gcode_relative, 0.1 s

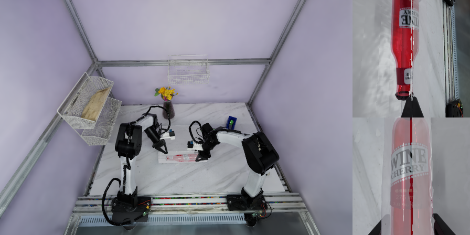R 249 -64 38, -18 52 -84, 98 2 -20, 51. L 267 128 74, -54 -55 -64, -76 -2 65, 1. Camera -146 61 888, 65 0 -76, -2 -100 -1

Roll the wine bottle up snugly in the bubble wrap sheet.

T1 G91 G1 X-0.4 Y0.1 Z-0.3 A0.0 B0.0 C0.0 S40.4
T2 G91 G1 X-0.4 Y0.0 Z0.0 A0.0 B0.0 C0.0 S0.0
